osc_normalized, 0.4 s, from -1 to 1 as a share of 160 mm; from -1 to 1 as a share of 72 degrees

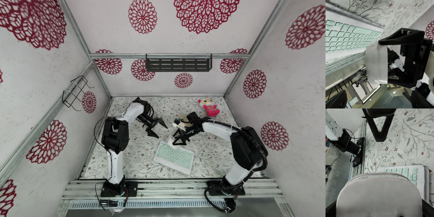R 244 -19 121, -30 87 -40, 74 -6 -67, 88. L 284 63 157, -45 -76 -47, 47 -65 60, 82. Camera -57 60 798, 64 -1 -77, -1 -100 0

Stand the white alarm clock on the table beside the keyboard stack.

[-0.002, 0.003, -0.002, 0.001, 0.003, 0.004, -0.50, 0.000, 0.000, 0.000, 0.000, 0.000, 0.000, -0.75]
